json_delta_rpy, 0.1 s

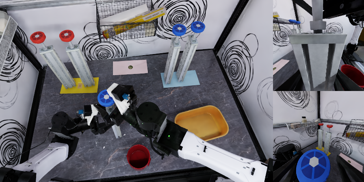R 279 107 371, 62 79 -5, 79 -62 -1, 91. L 270 104 233, 26 -96 3, -96 -26 0, 61. Camera 15 4 865, 50 1 -87, -1 -100 -1

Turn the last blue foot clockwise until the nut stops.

{"right": {"position": {"x": -0.4, "y": -0.7, "z": 0.5}, "rotation": {"roll": 0.0, "pitch": 0.0, "yaw": 4.0}, "grip": 1.00}, "left": {"grip": 0.42}}
